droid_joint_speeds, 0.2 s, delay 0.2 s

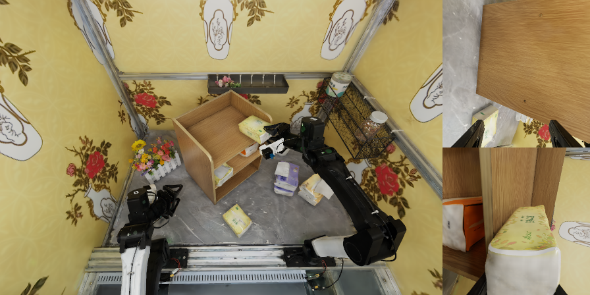R joints 14 78 79 -22 -29 -101, 386 -125 360, 67 67 -32, 21 23 95, 46. L joints 8 25 34 -44 37 -67, 199 234 205, 73 -49 -47, 40 -25 88, 68. Camera -128 58 902, 63 0 -77, -1 -100 -1

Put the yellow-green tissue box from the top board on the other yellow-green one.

[-0.04, -0.10, -0.03, -0.06, -0.04, -0.01, 0.99, 0.00, 0.00, 0.00, 0.00, 0.00, 0.00, 0.23]
